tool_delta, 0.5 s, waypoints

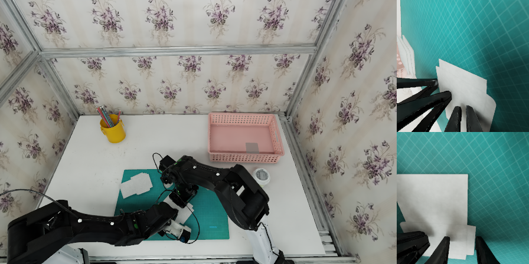R -59 861 356, -2 100 -7, 63 7 77, 29. L -95 862 316, 43 72 55, -44 70 -57, 4. Camera 881, 0 76 64, 100 0 0

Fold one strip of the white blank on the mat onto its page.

R503477477508502497495 L499505501498499499499
